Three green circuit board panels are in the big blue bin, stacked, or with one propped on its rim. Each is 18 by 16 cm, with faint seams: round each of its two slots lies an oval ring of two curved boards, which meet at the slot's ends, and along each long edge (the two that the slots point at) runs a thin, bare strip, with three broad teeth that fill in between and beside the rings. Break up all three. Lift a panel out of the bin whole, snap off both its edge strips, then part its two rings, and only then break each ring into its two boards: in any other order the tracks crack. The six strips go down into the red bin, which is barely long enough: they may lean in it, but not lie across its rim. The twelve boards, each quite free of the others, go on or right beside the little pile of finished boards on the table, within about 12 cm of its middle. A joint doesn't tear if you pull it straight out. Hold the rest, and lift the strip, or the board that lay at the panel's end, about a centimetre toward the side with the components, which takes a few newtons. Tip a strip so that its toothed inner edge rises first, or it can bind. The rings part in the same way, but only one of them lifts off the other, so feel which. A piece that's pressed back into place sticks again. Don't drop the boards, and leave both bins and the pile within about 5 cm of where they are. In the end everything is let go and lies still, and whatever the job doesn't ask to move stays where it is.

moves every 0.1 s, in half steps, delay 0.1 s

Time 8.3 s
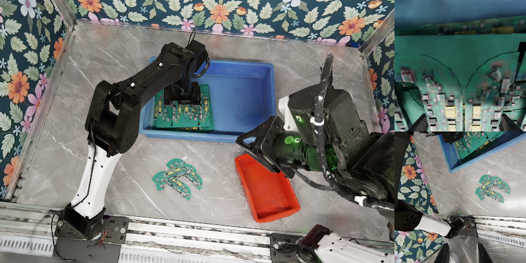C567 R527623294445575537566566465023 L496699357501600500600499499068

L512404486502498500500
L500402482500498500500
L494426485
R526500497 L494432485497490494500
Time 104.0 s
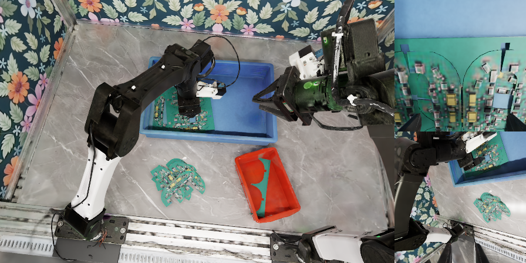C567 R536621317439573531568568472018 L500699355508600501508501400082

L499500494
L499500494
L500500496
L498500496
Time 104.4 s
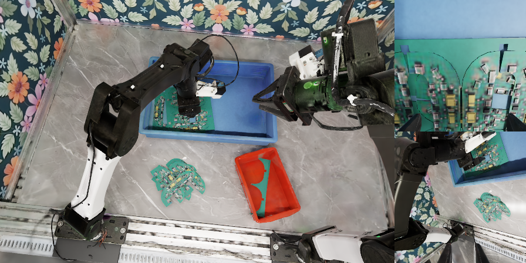C567 R536621317439573531568568472018 L500699355510600500508500400082

hold
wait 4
L498506502
L496514502
L495520505500502500500
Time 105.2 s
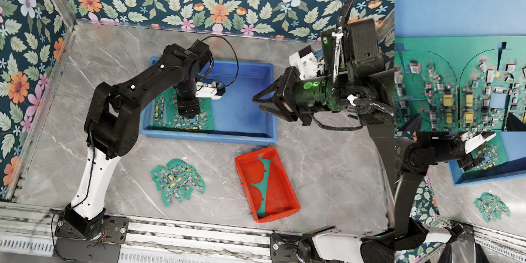C567 R537622317439573531568568471018 L499701353508600499508498400082

L495522511
L498514514
L499512512
L503518510
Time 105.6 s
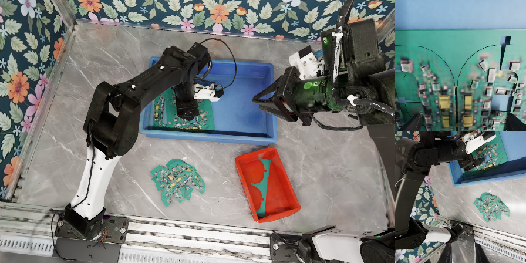C567 R537622317439573531568568471018 L498702354508600498509498400082

L505526509
L505532507
L507536509
L507528509
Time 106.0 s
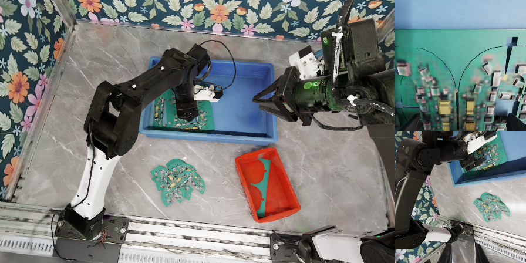C567 R537622317439573531568568471018 L498704354508600498509498400082

L505528505
L505526505502504500482
L505526505502504500482
L506526503500504498489
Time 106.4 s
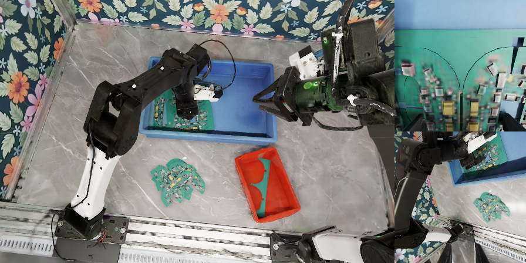C567 R537622317439573531568568471018 L498704355509600501510500400068

L504526498
L502526496
L502526496
R488500501 L504518498498504500506
R476500503 L504508500
R464500506 L504492502
R459498511 L506476503
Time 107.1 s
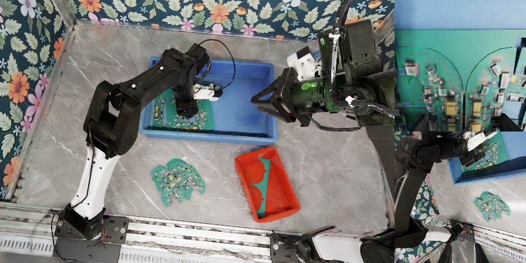C567 R534621316439574530568567472018 L498704355509600501510500400068

R472500515 L509450507
R484502516 L509424509
R494502515 L509402507502506496500
R493502513 L504394498500506496500
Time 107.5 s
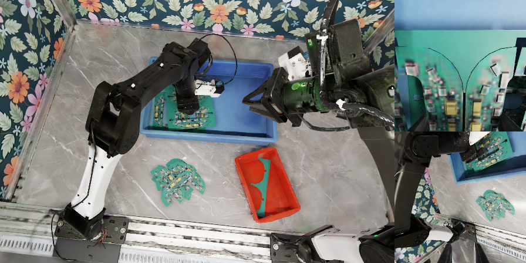C567 R531621316440574530568567471018 L500696357510600501509500400068

R493502513 L501412490496506496500
R493502511 L503416477494512487500
R493502511 L511418471493520477500
R495502507 L519420457492526467500
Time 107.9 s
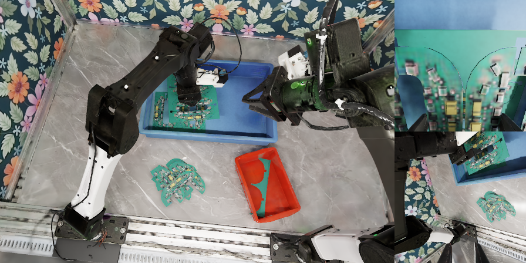C567 R531621317440574531568568471018 L501687355514599497505497400068

R498502504 L529404456497528456500
R500500500 L538394449502530447500
L548394446505532441500
L556400447505532439500
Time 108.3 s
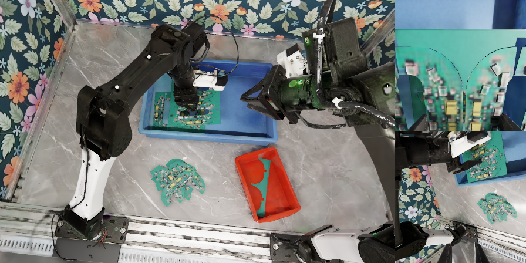C567 R530621318440573531568568472018 L504679347530595488492490401068

L560406449505532439500
L563408450505532437500
L560410449507532439500
L548418462508526451500
